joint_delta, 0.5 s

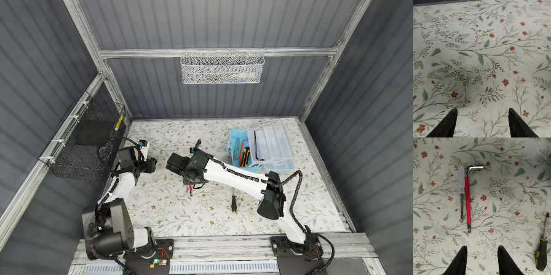R joints 65 129 128 -77 21 58, 250 106 155, 40 3 -92, 9 -100 0, 32. L joints 14 78 43 -10 17 15, 367 346 111, 71 -12 -69, -15 -99 2, 56. Camera -122 54 884, 63 0 -77, -2 -100 -2

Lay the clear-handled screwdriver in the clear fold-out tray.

R538578516573550534499 L500500500500500500501
